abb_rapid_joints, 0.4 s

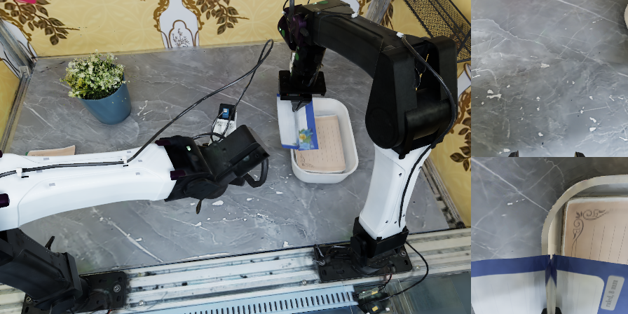R joints 13 112 94 -72 0 21, 361 -218 123, 1 0 -100, -14 -99 0, 2. L joints -69 96 66 -32 -34 -44, 224 -31 143, 67 -18 -72, -28 -96 -2, 36. Camera -115 -13 702, 51 -6 -86, -12 -99 0
T_ROB_R: MoveAbsJ [12.9,111.9,94.1,-71.9,-0.2,21.1], vmax, fine, tool0;
T_ROB_R: g_MoveTo 2.0;
T_ROB_L: MoveAbsJ [-69.3,95.8,66.2,-31.8,-33.6,-44.3], vmax, fine, tool0;
T_ROB_L: g_MoveTo 36.1;

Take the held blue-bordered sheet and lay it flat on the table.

T_ROB_R: MoveAbsJ [30.4,121.5,108.1,-78.2,-0.8,45.7], vmax, fine, tool0;
T_ROB_R: g_MoveTo 0.0;
T_ROB_L: MoveAbsJ [-69.3,95.9,66.3,-31.9,-34.4,-44.5], vmax, fine, tool0;
T_ROB_L: g_MoveTo 36.2;
